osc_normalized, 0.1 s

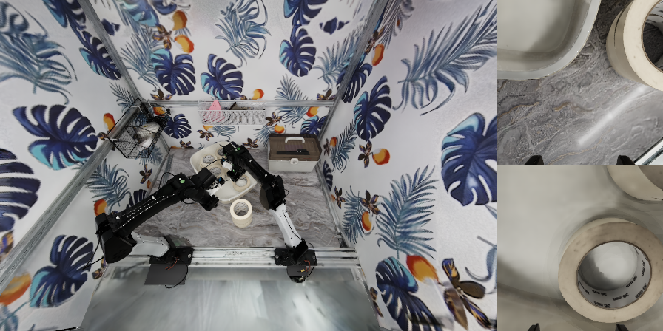R 390 0 123, 12 10 -99, 79 -61 4, 46. L 201 103 186, 22 -22 -95, -67 -74 2, 46. Camera -152 -79 891, 64 1 -77, 1 -100 0

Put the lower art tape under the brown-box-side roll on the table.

[0.000, 0.000, 0.003, 0.009, -0.003, 0.003, 0.02, 0.000, 0.000, 0.000, 0.000, 0.000, 0.000, 0.01]
